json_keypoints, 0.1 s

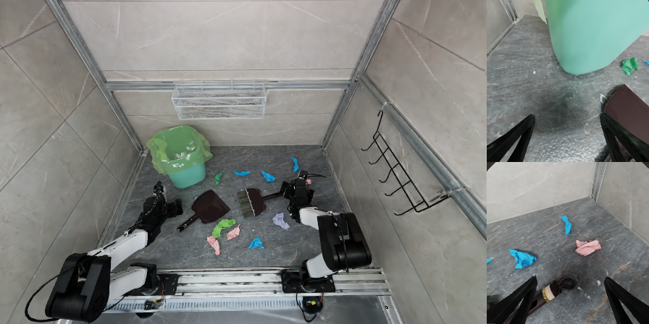R 393 -320 89, 82 -24 -52, -32 -94 -7, 95. L 319 287 76, 79 2 -61, 11 -99 11, 96. Camera -121 -51 902, 64 -1 -77, -1 -100 0
{"right": {"points": [294.0, -291.3, 150.7, 411.1, -265.5, 92.8, 374.1, -374.4, 84.4]}, "left": {"points": [224.0, 284.7, 149.5, 325.1, 229.3, 82.8, 312.9, 343.7, 69.8]}}

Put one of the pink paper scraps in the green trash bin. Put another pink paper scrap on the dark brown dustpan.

{"right": {"points": [313.8, -295.3, 156.5, 426.0, -278.1, 87.0, 372.7, -379.1, 71.4]}, "left": {"points": [205.1, 260.8, 160.4, 300.0, 203.8, 86.5, 279.5, 314.7, 64.1]}}
